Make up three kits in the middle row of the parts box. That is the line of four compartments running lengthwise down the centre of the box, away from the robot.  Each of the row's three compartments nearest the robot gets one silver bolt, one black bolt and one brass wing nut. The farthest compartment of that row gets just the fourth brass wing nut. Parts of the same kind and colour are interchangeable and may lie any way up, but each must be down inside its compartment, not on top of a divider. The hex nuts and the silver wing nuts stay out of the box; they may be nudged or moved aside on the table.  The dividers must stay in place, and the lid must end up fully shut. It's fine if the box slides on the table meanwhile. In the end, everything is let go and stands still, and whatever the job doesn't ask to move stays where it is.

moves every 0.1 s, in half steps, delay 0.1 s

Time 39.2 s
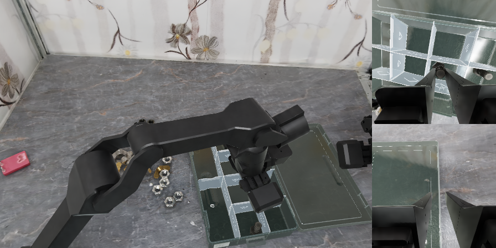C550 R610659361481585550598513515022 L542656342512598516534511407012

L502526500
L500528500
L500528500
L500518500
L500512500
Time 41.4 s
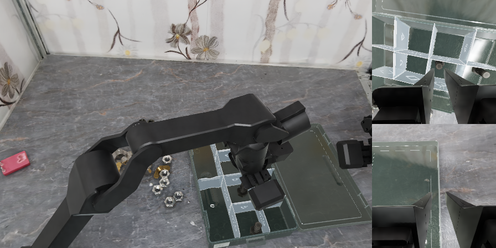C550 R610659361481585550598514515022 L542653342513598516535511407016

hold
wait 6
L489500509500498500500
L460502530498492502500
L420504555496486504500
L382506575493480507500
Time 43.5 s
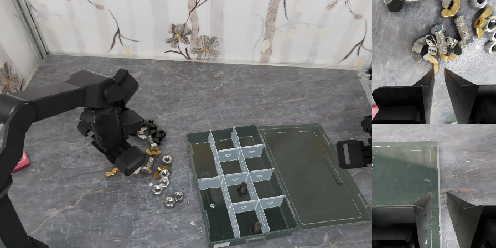C550 R610659361481585550598513515022 L462662357500600499572500431016

hold
hold
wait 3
L500510500500500500509
L502522500500500500509
L502520500498500500505
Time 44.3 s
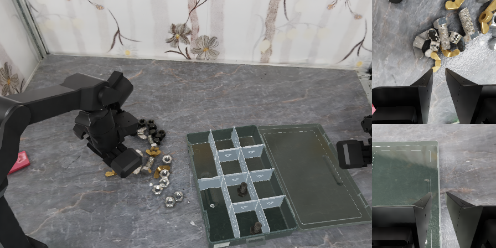C550 R610659361481585550598513515022 L461663357500600500573500431023

L502518500
L500520500
L500524498
L500524498
L500522500
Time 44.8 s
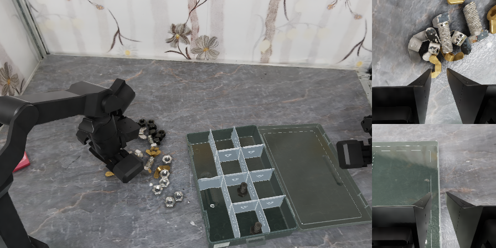C550 R610659361481585550598513515022 L461668357500600499573499431025

L500522500
L500516500
L500510500
L500504498500500500494
L500502498500500500494
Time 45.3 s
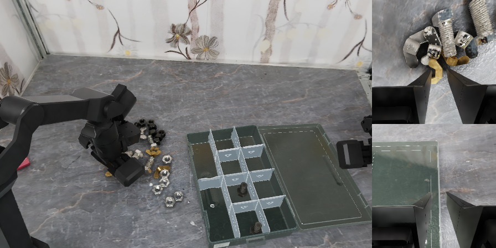C550 R610659361481585550598513515022 L461672357500600499573499431023

L500500498500500500488
L498500500500500500490
L500500498500500500492
L500500500500500500493
L500500500500500500495
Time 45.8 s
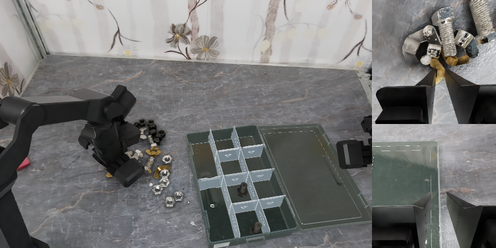C550 R610659361481585550598513515022 L461672357500600499573499431011

L500500502500500500495
L500488500500500500504
L500476500
L498482500
L500482500
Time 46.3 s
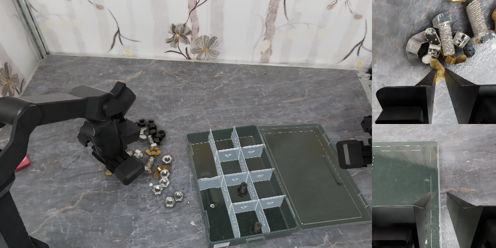C550 R610659361481585550598513515022 L461670357500600499573499431011

L500476500
L502470500
L500470498
L500478498
L502490502
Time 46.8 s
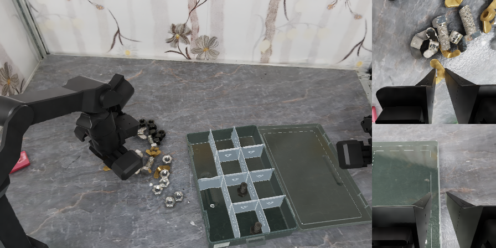C550 R610659361481585550598514515022 L461663357500600499573499431011

hold
hold
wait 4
L504498504
L520492518504504498500
L541486535508508497500
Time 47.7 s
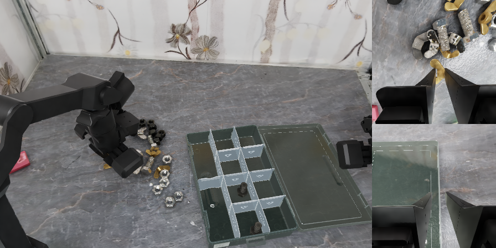C550 R610659361481585550598514515022 L462663358500600499572499431011

L564480549510514495500
L585478557510518495500
L604476561511520493500
L617476558513522493500
L629476551515522491500
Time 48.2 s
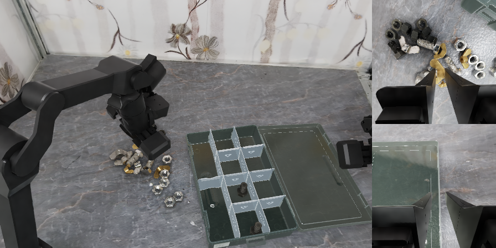C550 R610659361481585550598514515022 L482658371505600508562503422011

L636478542515524491500
L637480530513524491500
L636482518513522489500
L627486505511520489500
L610492496509518491500
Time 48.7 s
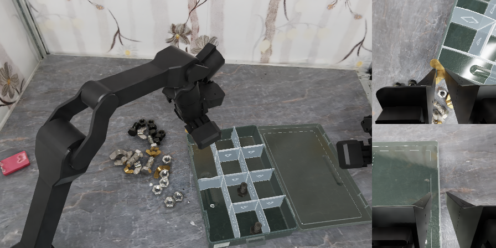C550 R610659361481585550598514515022 L516654378516597517545508411011

L592492492507516493500
L568496492505512494500
L538498495504506496500
L514498499
hold
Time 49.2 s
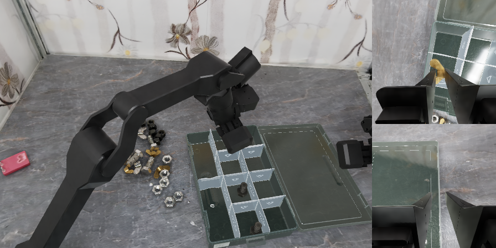C550 R610659361481585550598514515022 L534653376523595520536510407011

hold
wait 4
L502510500
L500522502
L502526500
L500526500
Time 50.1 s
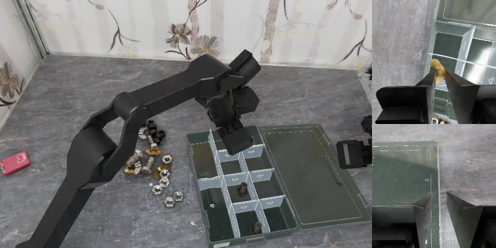C550 R610659361481585550598514515022 L534655377523595520536510407011

L500526500
L500526500
L500524498
L500524500
L500524500
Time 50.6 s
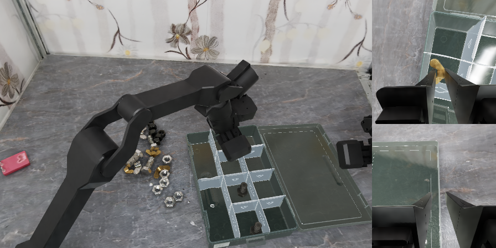C550 R610659361481585550598514515022 L534662376523595520536510407011

L500522500
L502518498
L502510498
L500504500500502502514
L500502498500502500505
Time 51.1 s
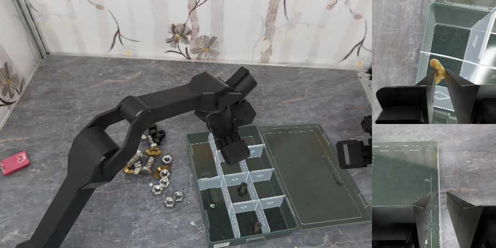C550 R610659361481585550598514515022 L534666377523595520536510407013

L500500500
L500502498498500500493
L500498500500500500507
hold
hold
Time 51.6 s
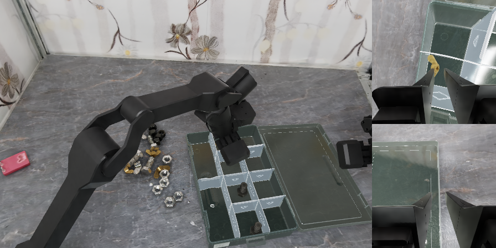C550 R610659361481585550598514515022 L534666377523595519536510407015

hold
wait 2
L500492502
L500488498
L500476500
L500470500
